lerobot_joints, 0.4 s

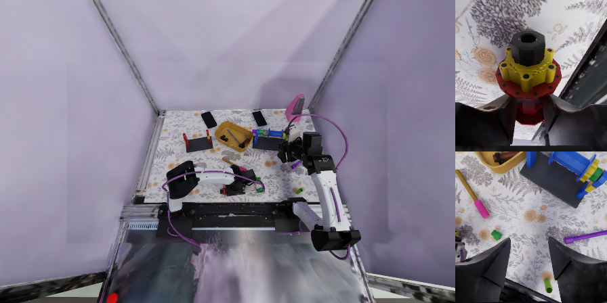R joints 2 52 60 -51 -17 -15, 241 -250 239, 69 33 -65, 43 -90 0, 54. L joints -71 108 71 -52 -3 12, 114 24 29, 6 0 -100, -99 -12 -6, 34. Camera -174 11 958, 51 2 -86, 1 -100 -2
{"right_j1.pos": 2.5, "right_j2.pos": 51.8, "right_j3.pos": 60.0, "right_j4.pos": -50.9, "right_j5.pos": -17.2, "right_j6.pos": -14.7, "right_grip.pos": 62, "left_j1.pos": -71.1, "left_j2.pos": 108.2, "left_j3.pos": 70.7, "left_j4.pos": -52.1, "left_j5.pos": -3.0, "left_j6.pos": 11.6, "left_grip.pos": 39}

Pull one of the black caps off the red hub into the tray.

{"right_j1.pos": 2.5, "right_j2.pos": 51.8, "right_j3.pos": 60.0, "right_j4.pos": -50.9, "right_j5.pos": -17.2, "right_j6.pos": -14.7, "right_grip.pos": 62, "left_j1.pos": -70.9, "left_j2.pos": 106.5, "left_j3.pos": 73.4, "left_j4.pos": -56.1, "left_j5.pos": -3.3, "left_j6.pos": 11.6, "left_grip.pos": 0}
